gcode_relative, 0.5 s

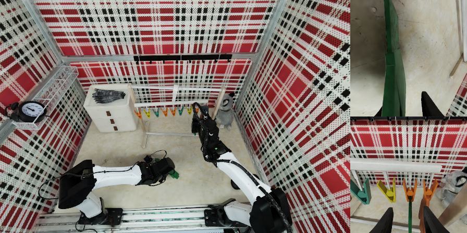R 400 -178 308, 98 10 -15, 11 -99 -1, 41. L 226 -14 63, 54 -28 -79, 61 -52 60, 32. Camera -122 -62 885, 67 1 -75, 1 -100 0

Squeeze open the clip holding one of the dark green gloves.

T1 G91 G1 X0.0 Y0.0 Z0.0 A0.0 B0.0 C0.0 S42.2
T2 G91 G1 X-11.0 Y8.1 Z17.6 A-2.2 B-1.2 C-0.8 S32.4
